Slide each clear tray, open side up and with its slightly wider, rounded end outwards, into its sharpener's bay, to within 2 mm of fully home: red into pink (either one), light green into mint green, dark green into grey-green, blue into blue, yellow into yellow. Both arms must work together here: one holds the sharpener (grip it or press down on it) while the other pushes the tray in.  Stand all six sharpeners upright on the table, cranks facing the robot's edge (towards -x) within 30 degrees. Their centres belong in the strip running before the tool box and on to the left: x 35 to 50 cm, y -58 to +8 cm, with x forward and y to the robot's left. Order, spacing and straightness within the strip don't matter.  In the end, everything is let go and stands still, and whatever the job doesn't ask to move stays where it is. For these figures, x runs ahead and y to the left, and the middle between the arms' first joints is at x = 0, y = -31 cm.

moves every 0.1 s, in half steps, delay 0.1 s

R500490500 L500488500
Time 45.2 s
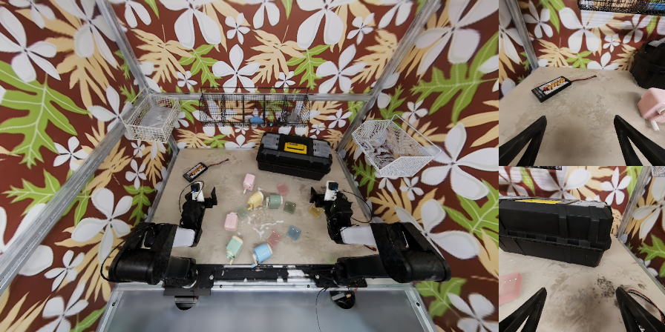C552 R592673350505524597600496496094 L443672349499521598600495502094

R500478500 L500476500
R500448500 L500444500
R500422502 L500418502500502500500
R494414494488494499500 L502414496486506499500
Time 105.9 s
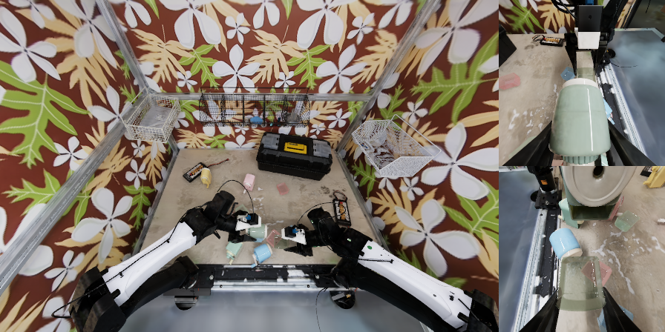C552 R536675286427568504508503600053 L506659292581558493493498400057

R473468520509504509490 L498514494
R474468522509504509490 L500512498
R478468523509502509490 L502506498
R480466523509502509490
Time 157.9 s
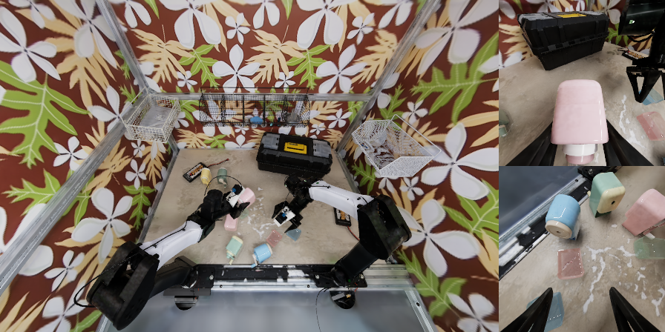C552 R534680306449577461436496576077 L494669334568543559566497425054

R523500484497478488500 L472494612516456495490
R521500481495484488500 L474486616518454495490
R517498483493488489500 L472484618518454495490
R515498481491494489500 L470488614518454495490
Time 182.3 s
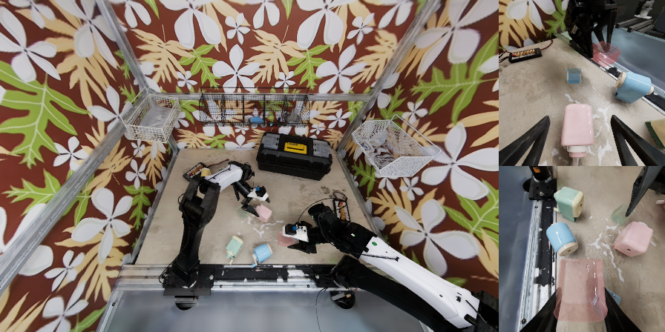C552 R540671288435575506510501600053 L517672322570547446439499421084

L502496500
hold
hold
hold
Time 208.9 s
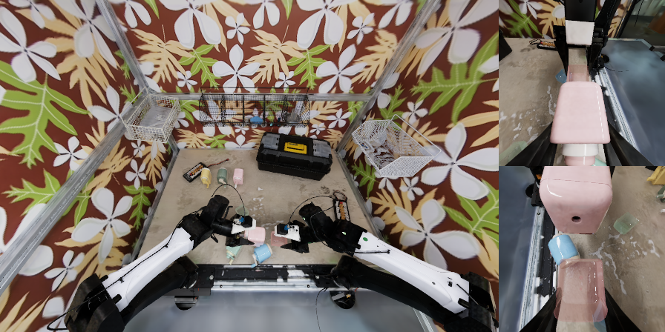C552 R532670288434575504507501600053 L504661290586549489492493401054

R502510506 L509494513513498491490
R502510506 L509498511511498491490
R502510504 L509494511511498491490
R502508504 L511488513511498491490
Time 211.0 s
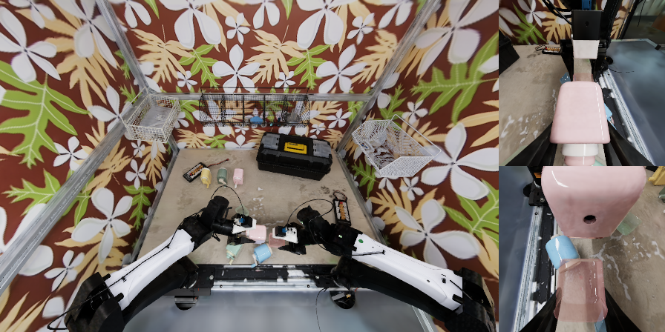C552 R530674287433574505508500600053 L506661291588546493492499400054

R467482516504502504490
R471476516506502506490
R475474516506504506490
R479476515506504506490
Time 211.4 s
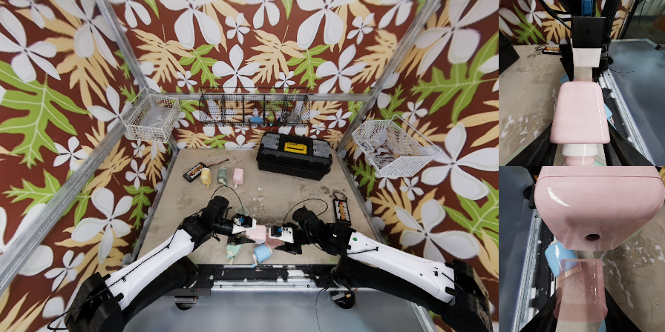C552 R526674287433574505507500600053 L506661291588546493492499400054

R479478515504502504490
R479478515504502504490
R481474515504502504490
R485470513506502506490
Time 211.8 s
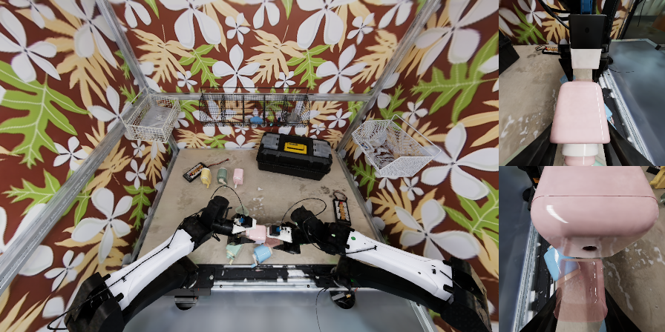C552 R525673288433574505508500600053 L506661291588546493492499400054

R489470511504502504490
R491470509
R491472509
R493478508
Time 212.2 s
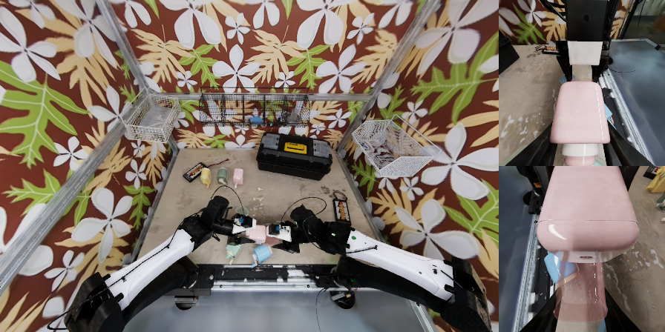C552 R524671288432573506508500600053 L506661291588546493492499400054

R496484506
R496484506
R496484506
R496486506
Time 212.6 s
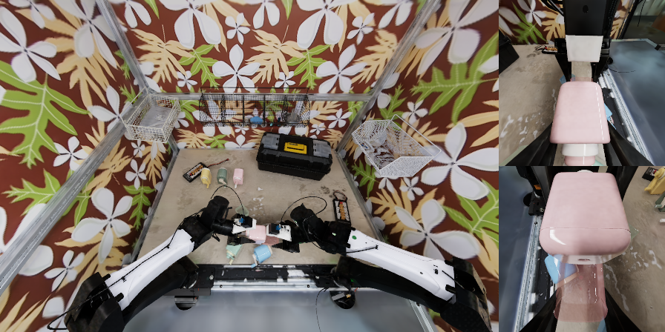C552 R524670289431573506508499600053 L506661291588546493492499400054

R498492502
hold
hold
R496498502496498502490
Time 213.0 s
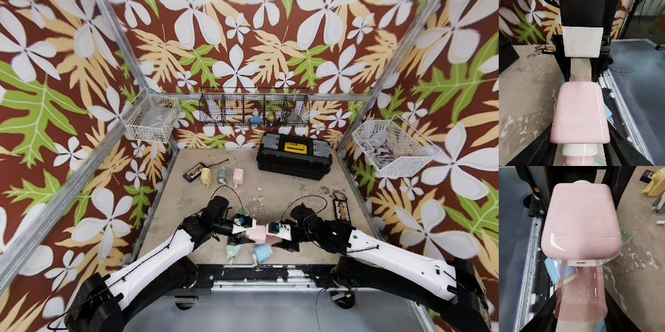C552 R523669289431572507509499600053 L506661291588546493492499400054

R492496501492498503490
R490496503496498502490
R490496501504498502490
R492496499510500503490
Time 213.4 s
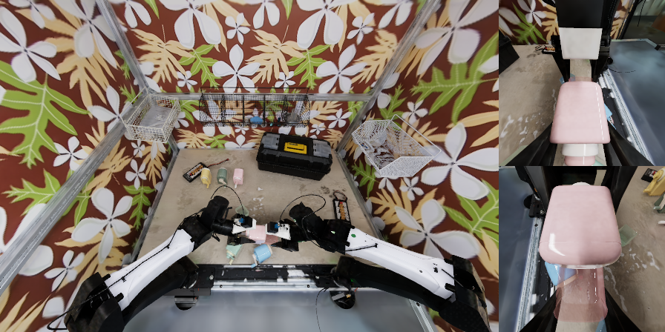C552 R523669289432573506508500600053 L506661291588546493492499400054

R492496501514502503490
R492496499506502502490
R492498501498500504490
R490498503492498505490
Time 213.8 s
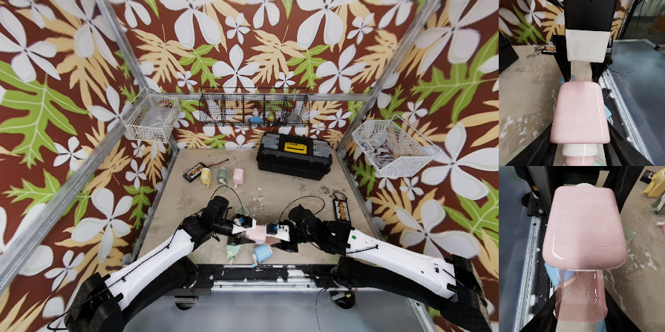C552 R522669289433574508509497600053 L506661291589546492492499400054

R490498505487498507490
R486496503494498504490
R486496503502498500490
R482498501
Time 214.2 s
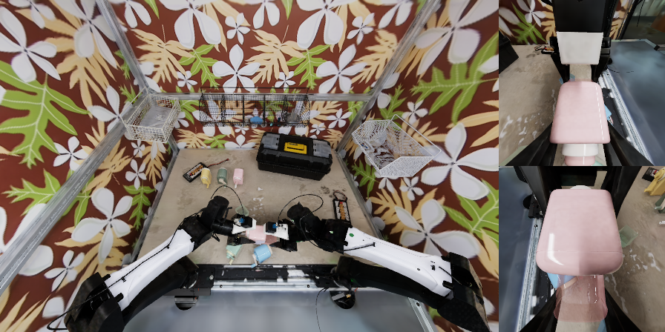C552 R521669289433574506509500600053 L506661291588546492492499400054

R480500505504500498490
R484500505
R483500507
R483500507
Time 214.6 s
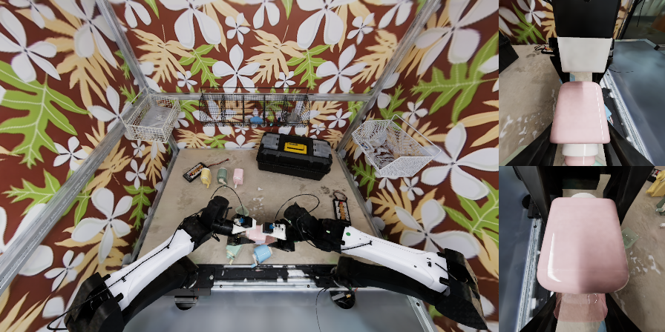C552 R519669289434575506508499600053 L505661291588546492492498400054

R479502507
R477502506
R481500507
R486498505 L502496500
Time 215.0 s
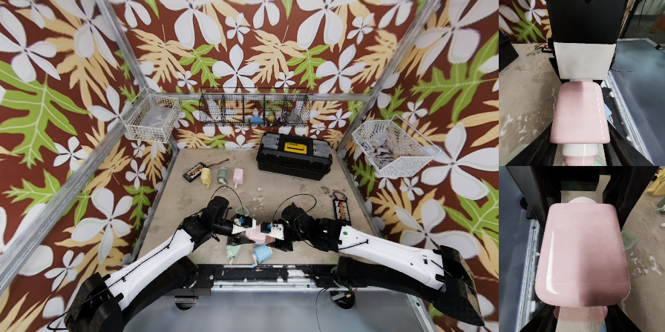C552 R518669289434575506509499600053 L505662291588547493493498400054

R490498505 L502494500
R492498505 L502494500
R492498505 L502494500
R492498505 L502496500
R492498505 L502496500
R492498503 L502496498
R494498504 L502494498
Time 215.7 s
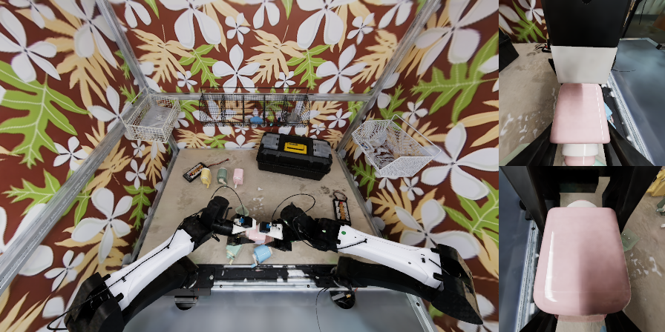C552 R517670290434575507509499600053 L505662291588547493493499400054

R496498502 L502494498
R496498502 L502494498
R496498502 L502496498
R498498502 L502496498
L502496498
L502496498
R498498500500502500522 L502496498
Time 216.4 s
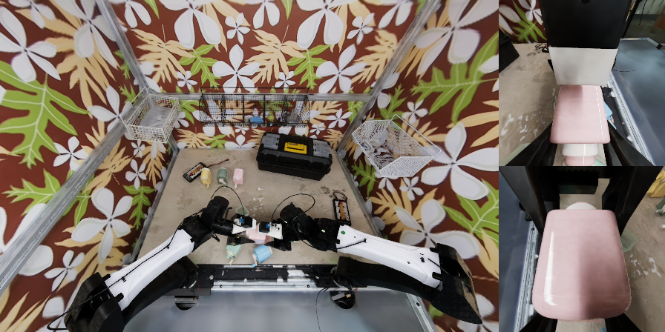C552 R517669290434575507509499600053 L505662291588547493493499400054

R498498500500504500522 L502496498
R506500498501502508520 L502496498
R523508494499502512500 L498506502
R535514490497502516500 L496510504500496506490
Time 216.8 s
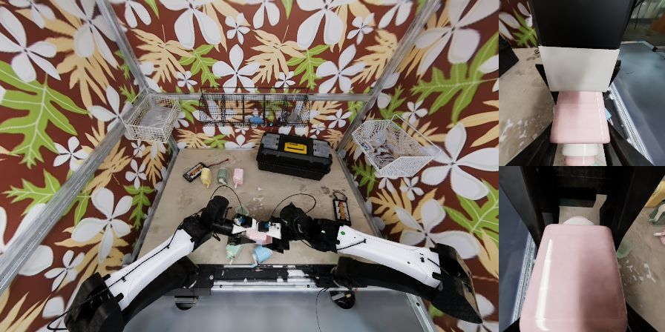C552 R515668290430571509509496600074 L506660291589544491491499400054

R535510488494502522500 L496510504500496506490
R535502488494500522500 L496510502500496506490
R535502486493498520500 L496510504500496506490
R533500484493496518500 L496508504500496506490
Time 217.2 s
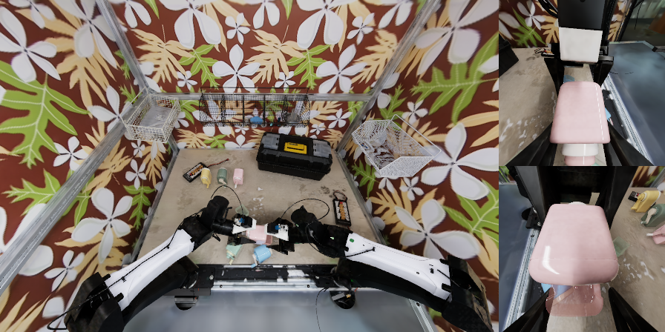C552 R519668291422562512511495599074 L506660291589544491491499400054

R525506484491496509500 L496506504
R523510482492494505500 L498504502
R523512482492494505500
R529516482492496505500
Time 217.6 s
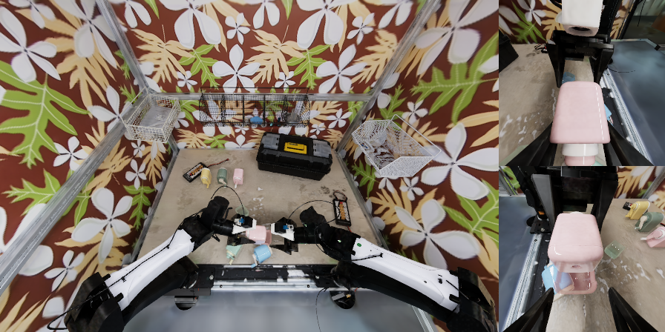C552 R522666291417554513512495599074 L505662291588547493493498400054

R529516482492496505500
R527514482490496505500
R523514482490496501500
R517516481490494499460
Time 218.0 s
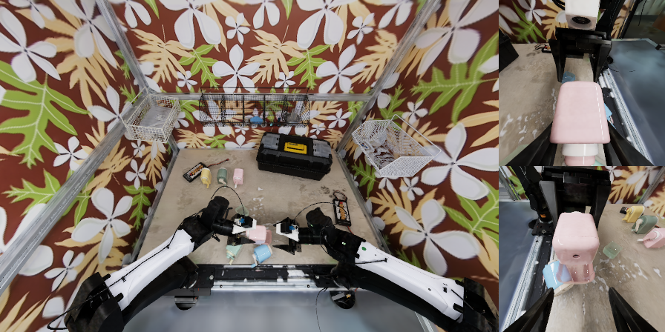C552 R525666291414549513512494599074 L505662291588547493493498400054

R513520481488494495460
R513524483488496495471
R513524485488498493491
R513526485488498493500
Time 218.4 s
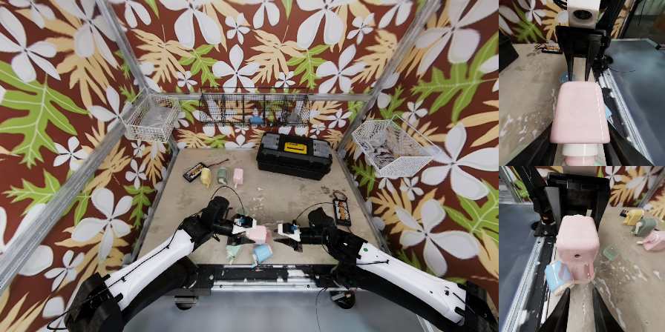C552 R525665290413548512511494599028 L505662291588547493493498400054

R513520487488498493500
R511516489490500493500
R507512492494500496500
R502506494
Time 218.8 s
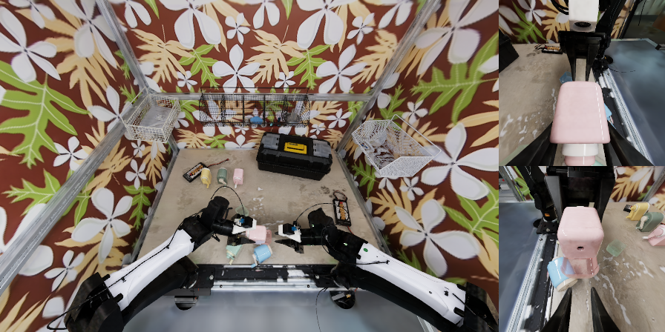C552 R526667289414550510510498599026 L505662291588547493493498400054

R500504498
hold
hold
hold
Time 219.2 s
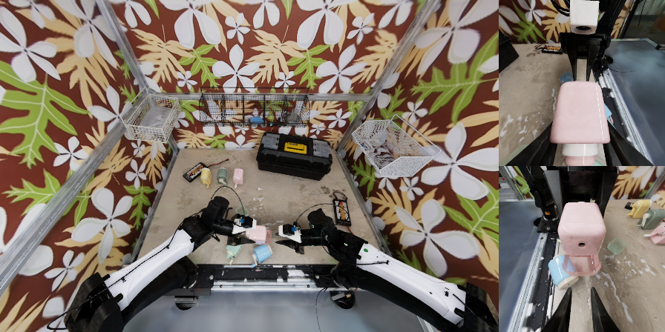C552 R527668288415551509510499599026 L505662291588547493493498400054

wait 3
R482498503
R464498505
R449494508
R441490518504504502500
R444472526507508509500
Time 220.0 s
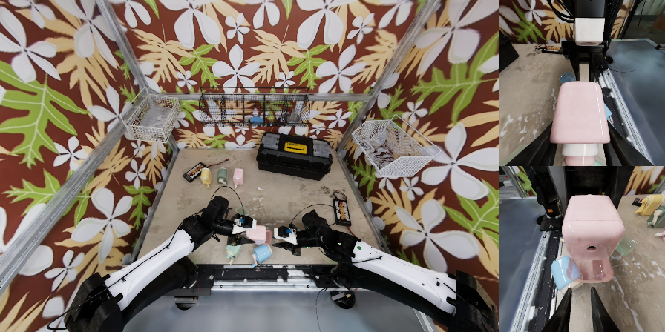C552 R522673286417555504507503600026 L505662291588547493493498400054

R448462528509508511500
R454458529511508513500
R456464525509508509500
R468470522509506509500
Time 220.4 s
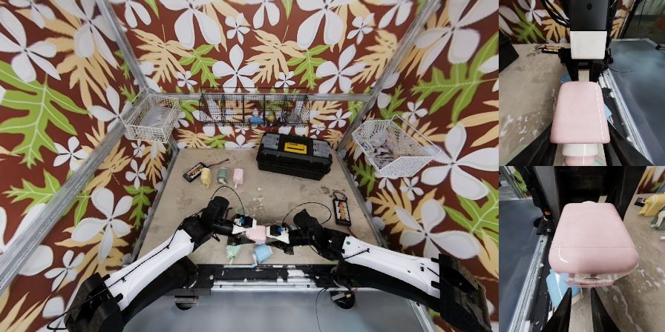C552 R517671288416554505508502600026 L505662291588547493493498400054

R475470518509506509500
R477464518509504511500 L502494500
R479462517509504511500 L502494500
R479462517509502513500 L502494500
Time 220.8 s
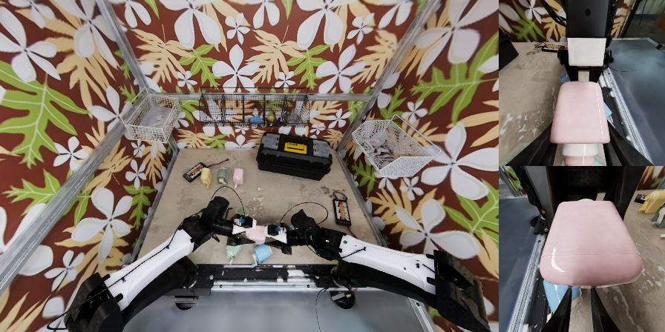C552 R516673288417556506509503600026 L505662291588548493493498400054

R479462517511502513500 L502494500
R499462514511502513500 L502494500
R517464511509502513500 L502496500
R524466508509500513500 L502496498
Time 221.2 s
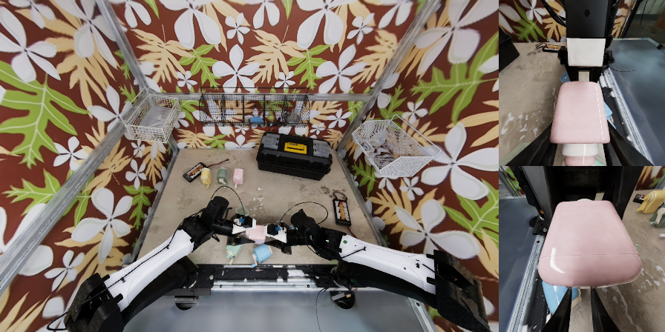C552 R516672289417555508511502599026 L505662291588547494494499400054

R532478500506498504500
R535502490500496494500 L498504496
R539520487495496486500 L498508498
R535530484491496483500 L496510500
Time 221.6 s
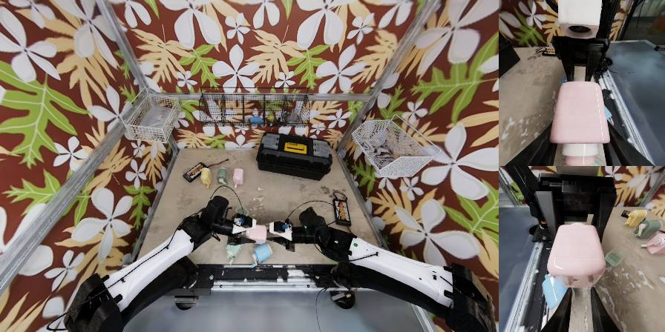C552 R519664291414549513512495599026 L506660291589545493492500400054

R535532484491496483500 L496510502
R535532482489496483500 L496510502
R537530483491496483500 L496508502
R537528483491496483500 L498508502
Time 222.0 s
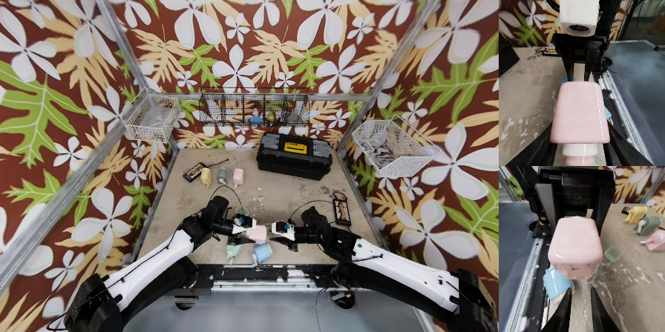C552 R521665291415552513512495599026 L506660291589545492492499400054

R537530483489496483500 L498506502
R531530482489496485500 L498504504
R525528482489496487500 L500504504
R521528481491496489500 L500502504
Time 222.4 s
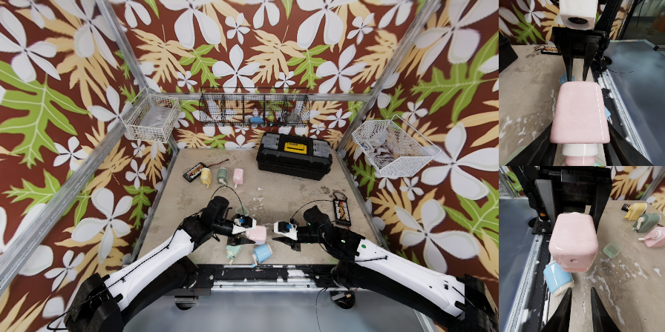C552 R524665290417554512512495599026 L506661291588546492492498400054

R519526483491496489500
R517524485491498491500
R517524485491498491500
R515522487491498491500
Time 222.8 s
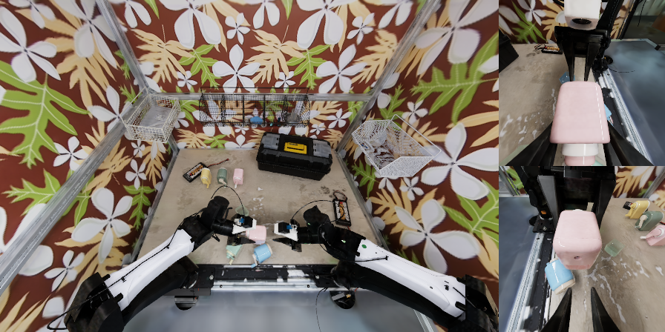C552 R524666290417555511511496599026 L505661291588547493493498400054

R513518489492498493500
R509516491494498496500
R504510494
R502508496
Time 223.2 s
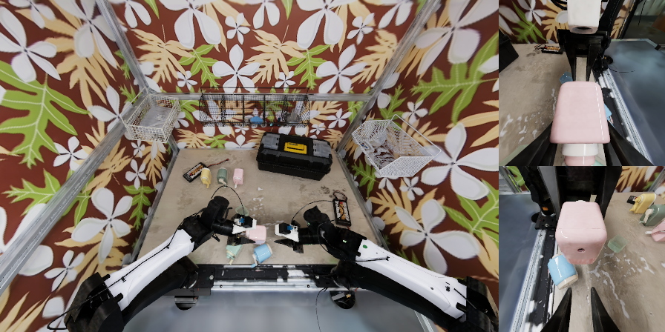C552 R526667289419558509510499599026 L505662291588547493493498400054

R502506498
R502506500
R502504500
hold
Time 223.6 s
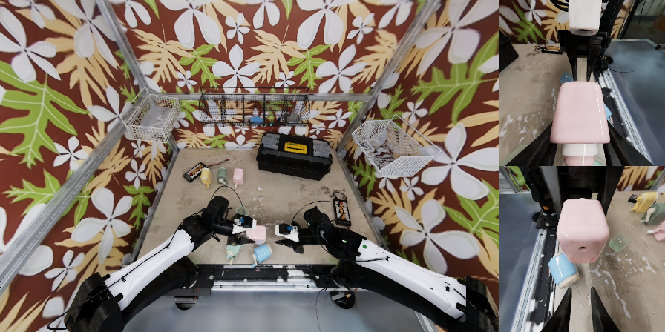C552 R526668288419558508510499600026 L505661291588547493493498400054

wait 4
L500492506500492498490
L501484512500484496490
L502478528501470490490
L501480540501458488490
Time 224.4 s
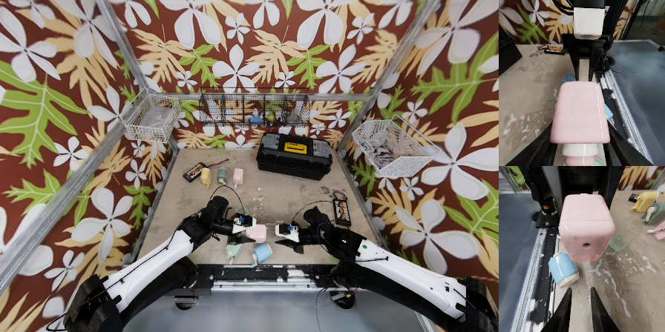C552 R526668288419558508510499600026 L506660292589546497496499400054

L500502560499450484490
L501522574497446484490
L502530592499446484490
L503524602501446484490
